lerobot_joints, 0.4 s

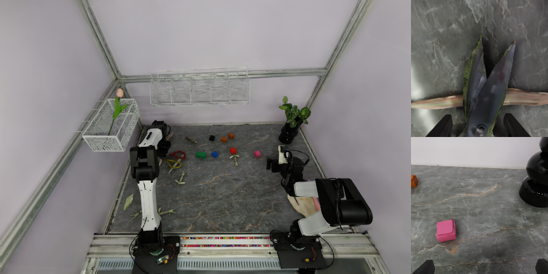R joints -2 87 21 44 -3 -1, 383 -311 92, 93 1 -38, 2 -100 1, 94. L joints 1 136 114 -63 -7 -75, 483 336 23, 8 10 -99, 97 -23 5, 50. Camera -131 63 880, 66 1 -75, -3 -100 -4
{"right_j1.pos": -2.1, "right_j2.pos": 87.0, "right_j3.pos": 20.7, "right_j4.pos": 43.8, "right_j5.pos": -3.2, "right_j6.pos": -1.2, "right_grip.pos": 100, "left_j1.pos": 0.8, "left_j2.pos": 136.1, "left_j3.pos": 114.1, "left_j4.pos": -62.6, "left_j5.pos": -6.7, "left_j6.pos": -74.7, "left_grip.pos": 54}

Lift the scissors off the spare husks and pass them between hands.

{"right_j1.pos": -2.1, "right_j2.pos": 87.0, "right_j3.pos": 20.7, "right_j4.pos": 43.8, "right_j5.pos": -3.2, "right_j6.pos": -1.2, "right_grip.pos": 100, "left_j1.pos": 1.0, "left_j2.pos": 137.4, "left_j3.pos": 115.0, "left_j4.pos": -62.0, "left_j5.pos": -6.6, "left_j6.pos": -73.5, "left_grip.pos": 54}
